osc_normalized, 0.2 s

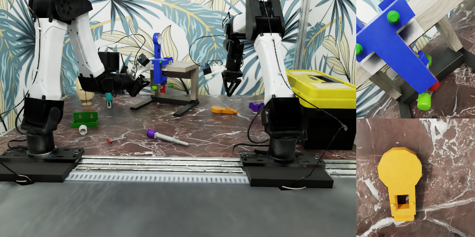R 464 -229 89, 8 10 -99, 100 1 8, 54. L 414 97 137, 83 -55 -13, -52 -65 -56, 27. Camera -658 -73 354, 95 4 -32, 4 -100 0

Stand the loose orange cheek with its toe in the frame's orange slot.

[-0.004, 0.002, -0.006, 0.006, 0.003, 0.003, -0.14, -0.032, -0.009, 0.100, -0.192, 0.109, 0.018, 0.42]
